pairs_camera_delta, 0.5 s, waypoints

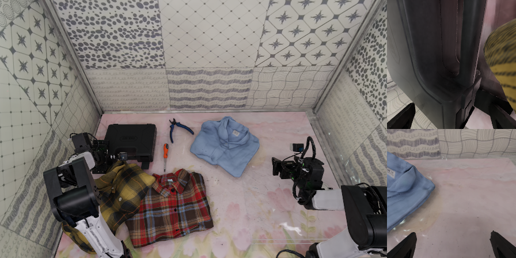R 379 127 939, -9 -41 91, 100 -2 9, 94. L -383 117 999, 1 2 100, 1 100 -2, 93. Camera 893, -1 -64 -77

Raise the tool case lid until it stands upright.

R: position x=+0 y=+0 z=+0 rotation rx=+0.1 ry=+0.0 rz=+0.0 | L: position x=-1 y=-23 z=-51 rotation rx=-17.0 ry=+0.4 rz=-1.0 grip=+1
